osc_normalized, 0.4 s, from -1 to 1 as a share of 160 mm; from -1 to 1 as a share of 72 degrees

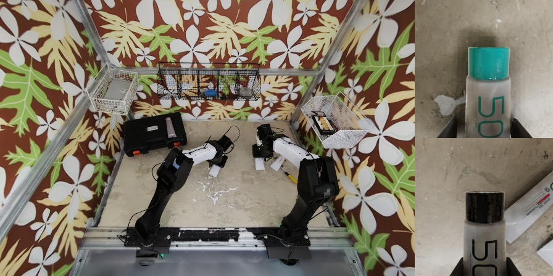R 394 -240 89, 33 0 -94, 0 -100 0, 33. L 388 -20 15, 28 -12 -95, -43 -90 -1, 50. Camera -126 51 886, 63 -1 -78, 0 -100 1

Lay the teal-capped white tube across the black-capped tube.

[-0.001, 0.001, 0.000, 0.000, 0.000, 0.000, 0.40, -0.003, 0.000, -0.001, 0.000, 0.000, 0.000, -0.02]
